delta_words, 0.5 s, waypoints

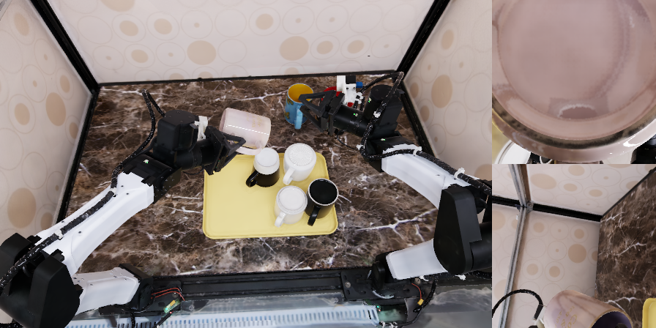R 139 582 514, -83 12 55, 21 97 11, 46. L -28 609 411, 75 44 49, 35 -90 26, 17. Camera 837, -1 86 51, 100 2 0

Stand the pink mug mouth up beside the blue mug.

R left 1 up 24 near 33 tipaway 2 ccw 2 tipleft 14 open 1 L right 17 up 34 away 44 tipnear 3 ccw 8 tipright 18 close 17
